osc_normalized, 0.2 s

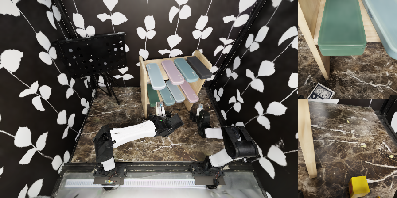R 386 -328 86, 88 -24 -41, -18 -97 18, 95. L 275 7 238, 87 10 -49, 13 -99 3, 84. Camera -138 79 887, 64 -2 -77, -1 -100 1

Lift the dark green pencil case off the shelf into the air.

[0.000, 0.000, 0.000, 0.000, 0.000, 0.000, -1.00, -0.001, 0.002, 0.000, -0.005, 0.004, 0.002, -0.75]
